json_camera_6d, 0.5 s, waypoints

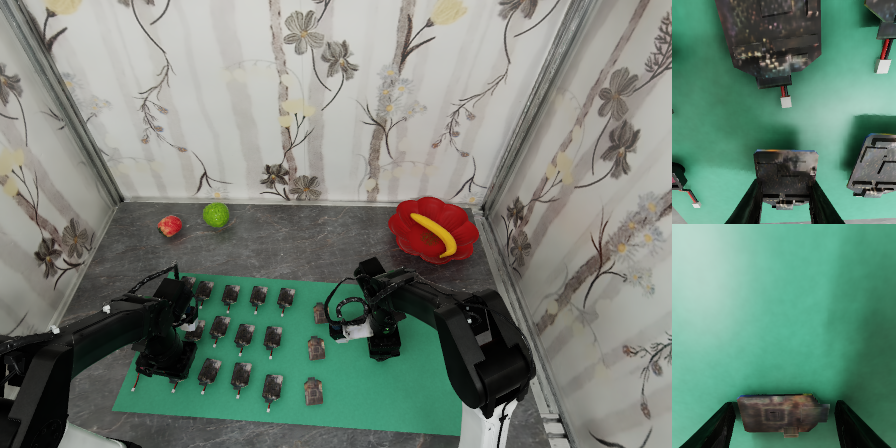R 100 280 907, -2 67 74, -8 -74 67, 70. L -344 320 834, -5 69 72, 99 15 -8, 33. Camera 874, 4 -67 -74
{"right": {"position": [0.100, 0.280, 0.907], "rotation": [-0.996, 0.044, -0.073, -0.082, -0.740, 0.668], "gripper": 0.070}, "left": {"position": [-0.344, 0.320, 0.834], "rotation": [0.163, -0.704, 0.691, 0.985, 0.154, -0.076], "gripper": 0.033}}

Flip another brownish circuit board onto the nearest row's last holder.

{"right": {"position": [0.100, 0.281, 0.907], "rotation": [-0.996, 0.045, -0.073, -0.083, -0.739, 0.669], "gripper": 0.042}, "left": {"position": [-0.344, 0.319, 0.834], "rotation": [0.163, -0.698, 0.697, 0.985, 0.153, -0.077], "gripper": 0.054}}
